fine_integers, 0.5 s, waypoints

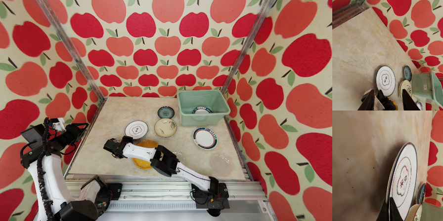R 307 201 32, 78 -1 -62, 61 -17 77, 5. L 263 385 266, 86 -14 -49, 32 -60 73, 40. Camera -53 -54 793, 63 0 -77, 0 -100 0
30688,20062,3176,18517,15478,8821,481,26314,38469,26602,21183,9445,11262,4005

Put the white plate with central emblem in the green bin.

31437,18743,6644,18671,14906,8873,0,26306,38470,26575,21176,9437,11264,4034
